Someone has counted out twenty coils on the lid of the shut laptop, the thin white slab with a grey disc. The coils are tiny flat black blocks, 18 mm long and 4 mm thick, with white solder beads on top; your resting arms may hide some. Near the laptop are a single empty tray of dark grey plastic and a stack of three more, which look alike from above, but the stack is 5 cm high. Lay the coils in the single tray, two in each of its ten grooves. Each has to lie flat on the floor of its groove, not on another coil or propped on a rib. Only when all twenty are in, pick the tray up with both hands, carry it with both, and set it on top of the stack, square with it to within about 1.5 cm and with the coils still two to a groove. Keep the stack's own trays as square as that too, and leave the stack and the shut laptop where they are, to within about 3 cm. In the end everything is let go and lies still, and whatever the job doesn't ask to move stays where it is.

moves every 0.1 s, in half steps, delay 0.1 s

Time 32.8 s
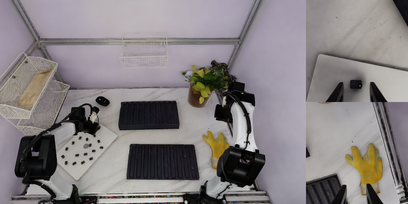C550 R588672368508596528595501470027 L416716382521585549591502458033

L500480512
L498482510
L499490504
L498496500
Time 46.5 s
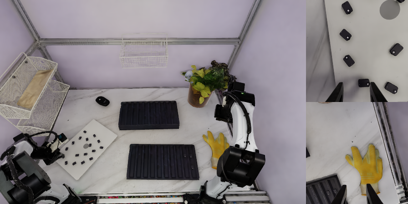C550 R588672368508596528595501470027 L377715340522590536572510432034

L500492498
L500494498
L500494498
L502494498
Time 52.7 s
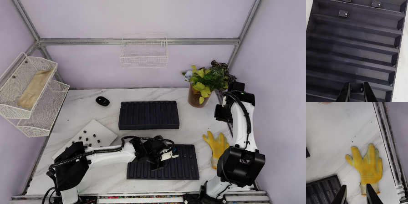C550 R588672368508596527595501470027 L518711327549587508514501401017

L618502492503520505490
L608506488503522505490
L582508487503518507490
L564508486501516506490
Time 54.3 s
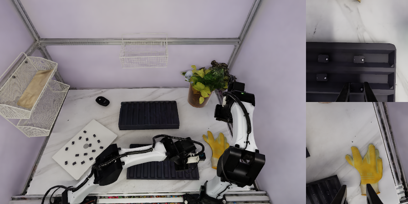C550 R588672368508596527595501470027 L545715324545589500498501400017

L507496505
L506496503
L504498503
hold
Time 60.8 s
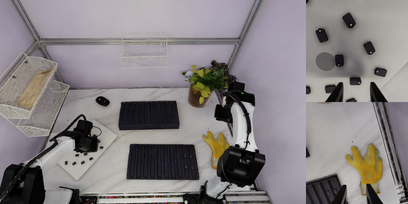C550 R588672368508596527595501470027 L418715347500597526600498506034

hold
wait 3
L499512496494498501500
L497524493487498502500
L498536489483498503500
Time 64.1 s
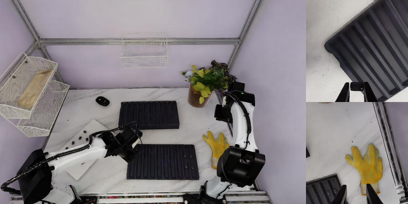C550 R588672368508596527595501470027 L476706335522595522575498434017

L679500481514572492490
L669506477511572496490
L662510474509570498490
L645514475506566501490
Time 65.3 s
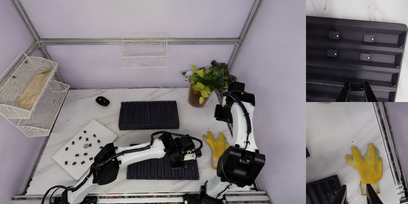C550 R588672368508596527595501470027 L536712327532595505504503400017

L505514487497512504490
L506512489498508502490
L508512489498508502490
L508514489498506502490
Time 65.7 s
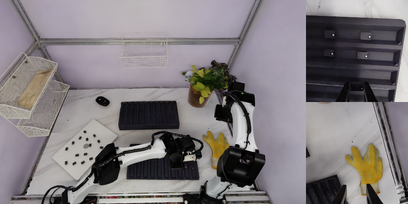C550 R588672368508596527595501470027 L536712327530595503501503400017

L508516489498506502490
L504514491498506502490
L503508494
hold
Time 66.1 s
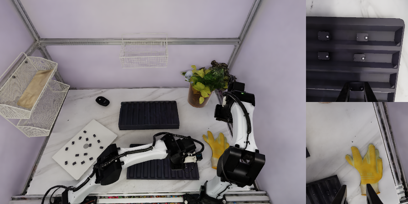C550 R588672368508596527595501470027 L536715325529596502499502400017

hold
hold
hold
hold
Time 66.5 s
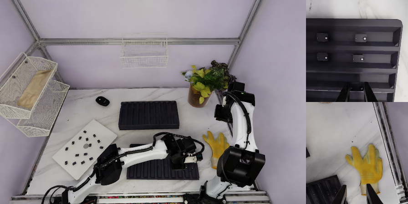C550 R588672368508596527595501470027 L537714325530595501498502400017

L498514502500498502490
L498530502497498506490
L496536501497498506490
L496538501497498507490
L496522501
L498510502
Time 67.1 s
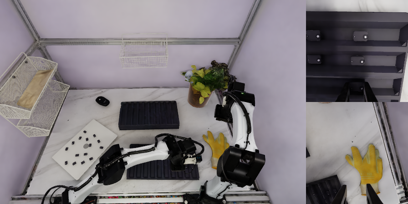C550 R588672368508596527595501470027 L536719325527596500498501400017

hold
hold
hold
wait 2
L500498502500500498514
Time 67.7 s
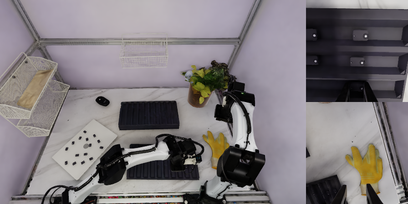C550 R588672368508596527595501470027 L536720325526597500498500400017

L500498502500500498511
L504470503501500494508
L507444503504500489500
L509418504507500483500
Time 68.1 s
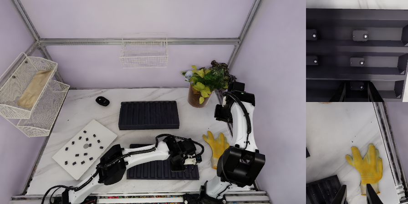C550 R588672368508596527595501470027 L536720325526597500498500400028

L511394504508500477500
L503386507509498475507
L494396509508498477507
L464422518508494481500
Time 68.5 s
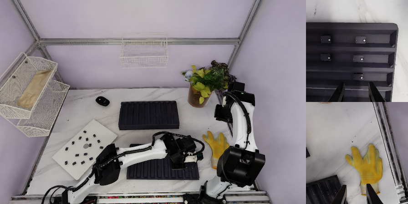C550 R588672368508596527595501470027 L537710325533594502498503400032

L440440527507490485500
L404452547507484485500
L393450561510480481500
L375454570512478478500
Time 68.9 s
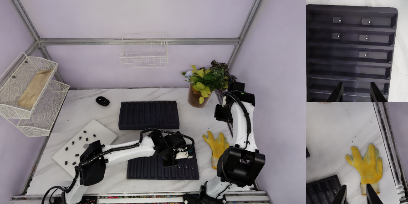C550 R588672368508596527595501470027 L524705328535594505504503400034

L370460573512476478500
L362472572514478482500
L360482571513480486500
L357490567512480492500
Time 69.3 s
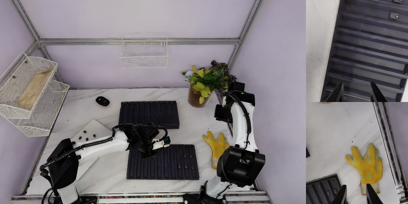C550 R588672368508596527595501470027 L499703339538592513520505402034

L354496564509482496500
L352502562509484498500
L348506559506484499500
L345510556506486499500
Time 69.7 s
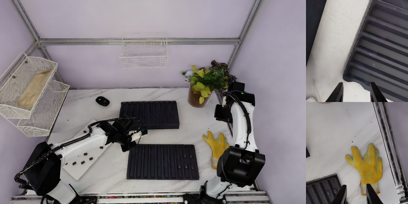C550 R588672368508596527595501470027 L472705350535592519536506407034

L345512554506486501500
L346514550506488501500
L348514549504490501500
L353514546504490501500
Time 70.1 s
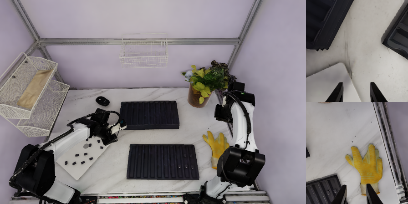C550 R588672368508596527595501470027 L445708361530592524550507414034

L360520543502492500500
L384528533498496500500
L406524533498498500500
L442512526
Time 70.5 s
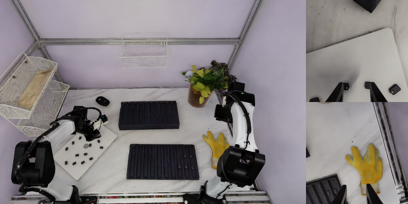C550 R588672368508596527595501470027 L420713368526593527561506421034

L468506518502506498500
L491502506502508498500
L499498504503506496500
L504494503503506496500
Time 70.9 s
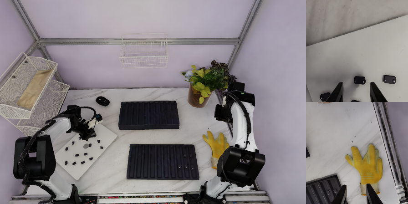C550 R588672368508596527595501470027 L414715370526593526561506421034

L504494503
L502494502
L501494504
L499496504
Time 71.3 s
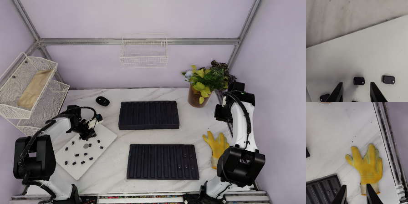C550 R588672368508596527595501470027 L414714370527593526559506420034

hold
hold
hold
hold
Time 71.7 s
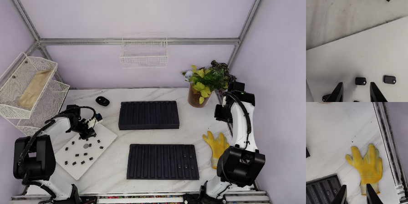C550 R588672368508596527595501470027 L414714371528592527559506419034

L501516494494500501500
L500530492490498500500
L500536490488498500500
L500532490488498500500
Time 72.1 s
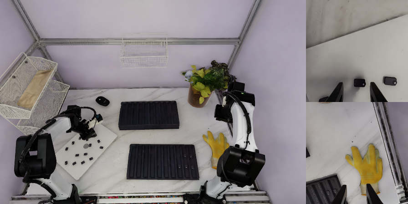C550 R588672368508596527595501470027 L414716370528593524559503419034

L499518494494500501500
L499508496
hold
hold
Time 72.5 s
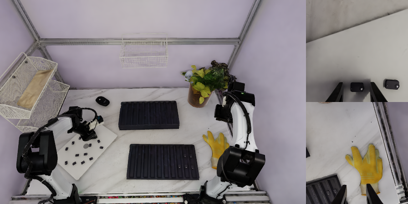C550 R588672368508596527595501470027 L414719370528594521559500419034

hold
L500500498500498502475
L500500498500498502475
L499480504506500501487
L497460507514498503494
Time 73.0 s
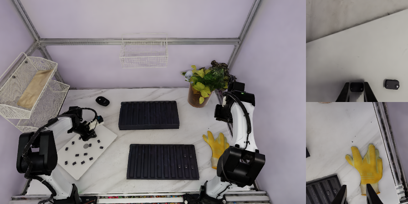C550 R588672368508596527595501470027 L414719370528594521559500419016

L511438508520500502494
L525420507526504503493
L565428492520508500490
L601446474513514496490
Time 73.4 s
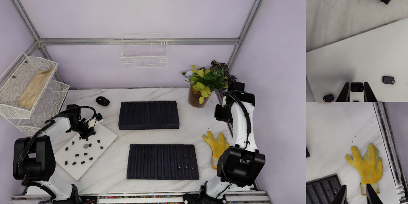C550 R588672368508596527595501470027 L416711371528591529558509419016

L636472459505518495490
L648490451499518494490
L653496454499516494490
L652494460501514492490
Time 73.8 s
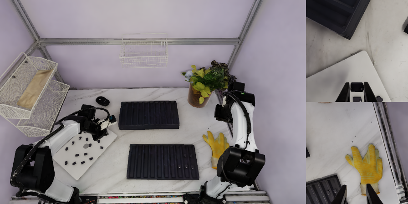C550 R588672368508596527595501470027 L439706365535590527544509411016

L651492465504512491490
L653492468506512491490
L655494474506512491490
L660492481506512491490
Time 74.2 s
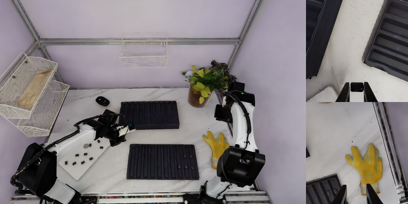C550 R588672368508596527595501470027 L465706356541589520531507405016

L663490488506512489490
L665492486506512491490
L664498482503512493490
L665502476501514494490
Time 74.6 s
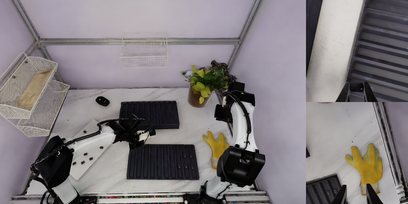C550 R588672368508596527595501470027 L492707350546588514519506402016

L660508473500514498490
L654514470498516500490
L636522469497514504490
L620528468497514506490
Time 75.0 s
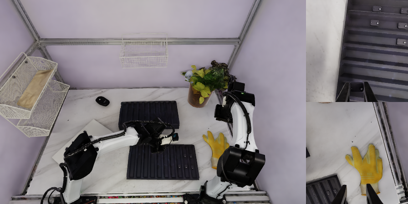C550 R588672368508596527595501470027 L520708345549587507506505400017

L589530472497510507490
L567530478497506507490
L537526485497502507490
L522520492497500507490
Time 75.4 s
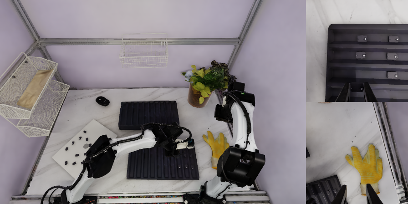C550 R588672368508596527595501470027 L536712341548587502498504400017

L509514496499498506490
L505508497
L503508496
L505508497
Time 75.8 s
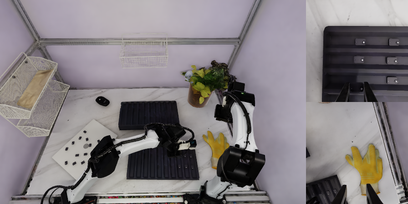C550 R588672368508596527595501470027 L537713340547589501498502400017

L505506497
L504506499
L504506499
L504506501
L504504503
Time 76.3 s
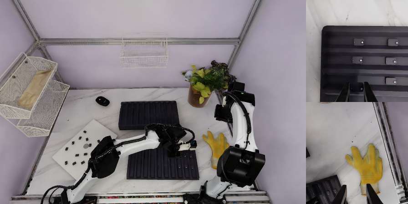C550 R588672368508596527595501470027 L537714339546589501498502400017

L504500503
L504496503
L504494503
L504496501
L504496503
L502496500
L502496500
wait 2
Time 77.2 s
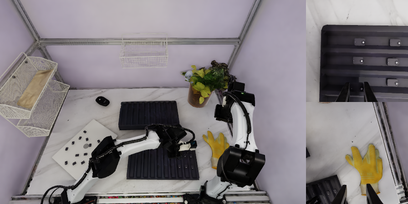C550 R588672368508596527595501470027 L537714340545589502499503400016

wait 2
L498512500498500502490
L496524499497500506490
L494532499495500507490
L494540499495500507490
L493532497495500507490
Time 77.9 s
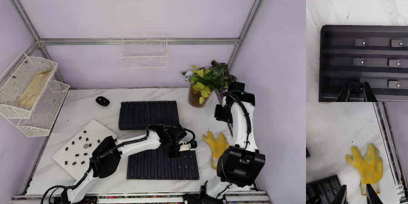C550 R588672368508596527595501470027 L538716340545589502499502400016

L494520499
L494512499
L494510499
L494510499
L494510499
L494510497
L494508497
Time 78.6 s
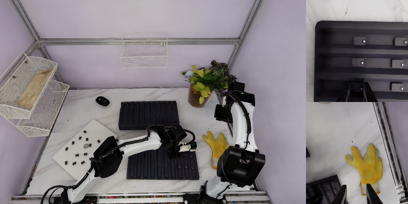C550 R588672368508596527595501470027 L538718340544590501499501400016

L496506497
L498502498
hold
hold
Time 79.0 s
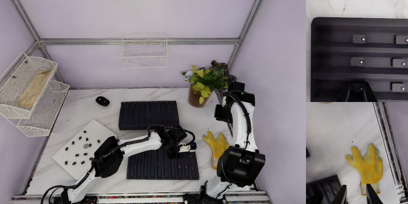C550 R588672368508596527595501470027 L537719339542591500499501400016

hold
hold
hold
L500500500500500498514
L500500500500502498511
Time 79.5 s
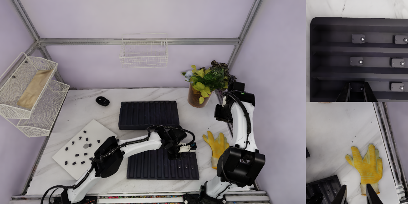C550 R588672368508596527595501470027 L537719339542591499498500400017

L504472503503502494509
L506444503506502489500
L507418503509500483500
L511392506512500480500
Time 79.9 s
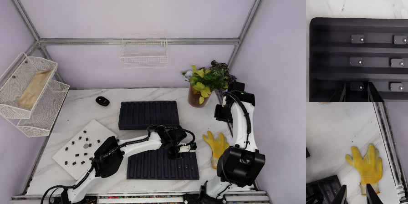C550 R588672368508596527595501470027 L537719339543590499498500400028

L503384505514496478507
L493392505512494480507
L465412504509480485500
L440430505506468489500
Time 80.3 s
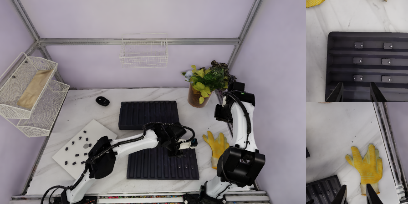C550 R588672368508596527595501470027 L537707339549587503500503400034

L409444505504450491500
L392444512504438491500
L376448521502424488500
L369452528500416488500
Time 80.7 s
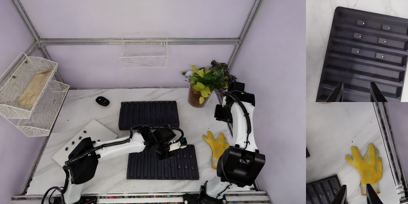C550 R588672368508596527595501470027 L521703336547588511520501402034

L352466527496408491500
L341478523491404494500
L332490519488402500500
L324498514485402505500
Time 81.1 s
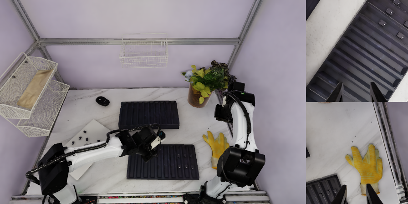C550 R588672368508596527595501470027 L498700337540588524558496419034

L318510506480402508500
L309520499477402512500
L304526492475404514500
L303528487475404516500
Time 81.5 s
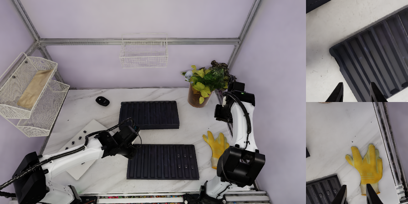C550 R588672368508596527595501470027 L472702338525592529589490456034

L305532486475406512500
L308536484478408508500
L320542482482416507500
L339542480485424503500
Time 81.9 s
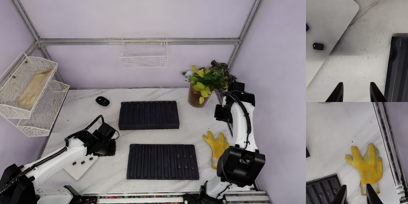C550 R588672368508596527595501470027 L442706339507597525599491506034

L373540480487440502500
L397536483492452500500
L434528485496470501500
L457522490498480502500
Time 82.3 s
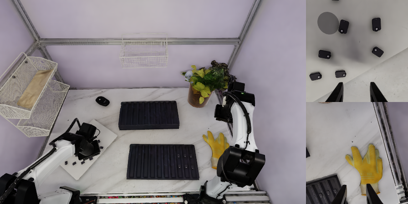C550 R588672368508596527595501470027 L422712337500598518591493540034

L479512494502490502500
L487508495
L489508492
L488508490
